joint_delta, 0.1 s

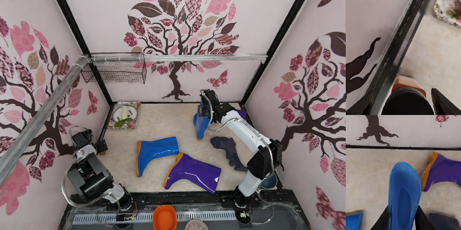R joints 27 100 97 -45 19 18, 441 -143 253, 71 -1 -70, 1 -100 3, 32. L joints 40 87 48 -18 8 14, 292 525 72, 51 24 -82, 42 -91 -1, 81. Camera -123 60 882, 64 -1 -77, -2 -100 0

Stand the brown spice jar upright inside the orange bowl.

R502503488513504502468 L497504497505499494499
